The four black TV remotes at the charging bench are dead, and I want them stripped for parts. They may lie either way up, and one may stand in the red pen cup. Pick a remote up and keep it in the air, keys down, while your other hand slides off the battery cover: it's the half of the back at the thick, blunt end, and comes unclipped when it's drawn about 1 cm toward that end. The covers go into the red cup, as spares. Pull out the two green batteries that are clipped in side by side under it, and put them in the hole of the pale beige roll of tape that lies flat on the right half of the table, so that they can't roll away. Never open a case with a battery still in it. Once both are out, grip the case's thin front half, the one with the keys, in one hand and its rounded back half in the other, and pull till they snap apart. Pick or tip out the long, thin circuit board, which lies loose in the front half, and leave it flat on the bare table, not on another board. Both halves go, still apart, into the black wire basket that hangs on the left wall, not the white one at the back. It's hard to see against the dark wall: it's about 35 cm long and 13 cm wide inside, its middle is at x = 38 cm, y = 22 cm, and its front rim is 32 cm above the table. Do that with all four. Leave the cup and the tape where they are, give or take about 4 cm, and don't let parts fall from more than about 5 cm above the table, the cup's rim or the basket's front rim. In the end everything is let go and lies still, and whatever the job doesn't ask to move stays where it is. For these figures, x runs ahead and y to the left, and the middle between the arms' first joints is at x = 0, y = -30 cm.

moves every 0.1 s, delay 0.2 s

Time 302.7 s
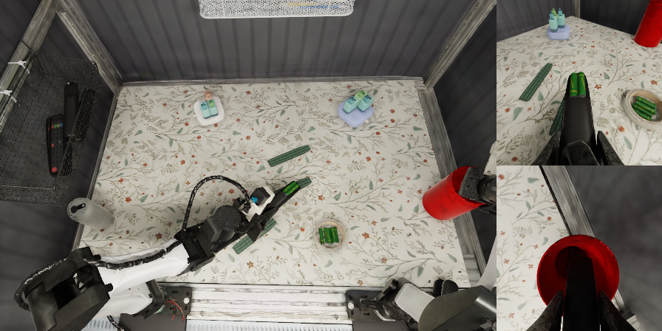C565 R629674312532586539589487457032 L507688308572540556561500421033

R499501500499500501518
R499501500499500501518
R499501500500500501517
hold
hold
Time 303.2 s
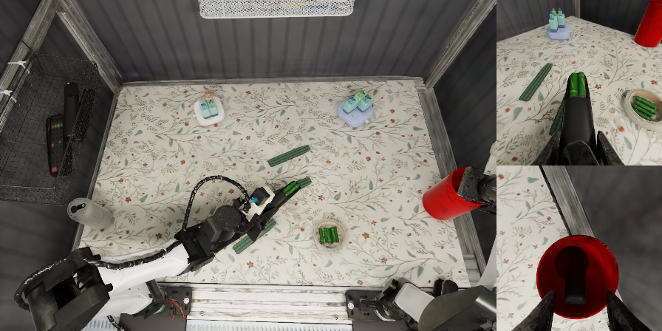C565 R629674312532586539589486457049 L507688308572540556561500421033

hold
R496490495
R492479490
R487478489498502503500
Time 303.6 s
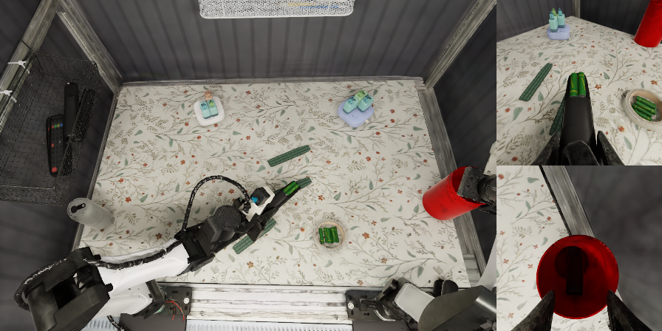C565 R629674312532586539589486457049 L507688308572540556561500421033

R483480490496504504500
R470491492494507507500
R461499491492510509500
R458504490491511510500
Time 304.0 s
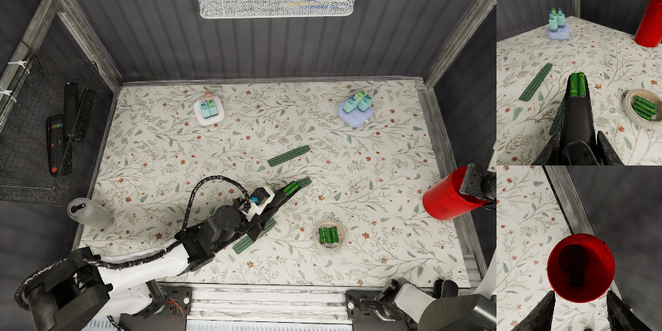C565 R625668311531587538589487457049 L507688308572540556561500421033

R459505490492512509500
R460505491492513508500
R461506492492513507500
R461507493493513506500
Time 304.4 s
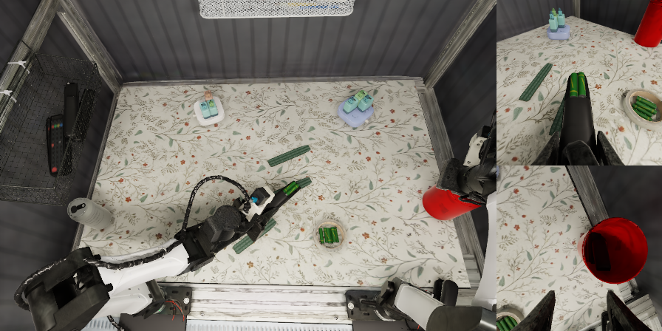C565 R611668312524592532589492455049 L507688308572540556561500421033

R462508493493513505500
R464508493493513505500
R464508494493513504494
R464507495494513504494
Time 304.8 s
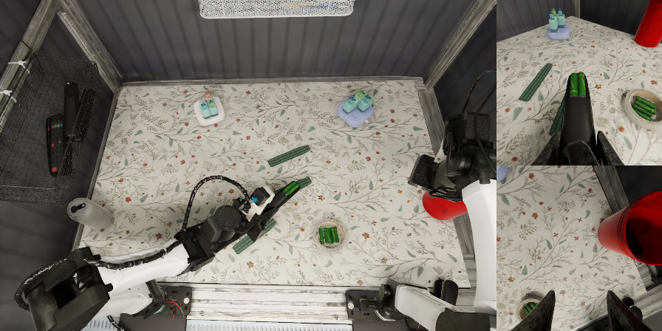C565 R596669313520594526587496451049 L507688308572540556561500421033

R465507495494512503500
R465507495494512503500
R465507496494512503500
R465508496494511502500
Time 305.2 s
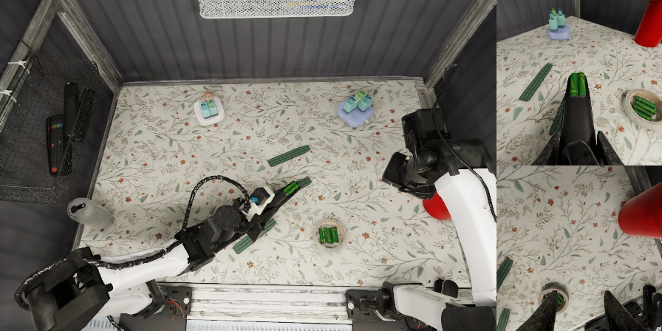C565 R580672315515597521584498446044 L507688308572540556561500421033

R465508496494511502495
R464508496494511502495
R465508496494511502500
R464509496493510503500
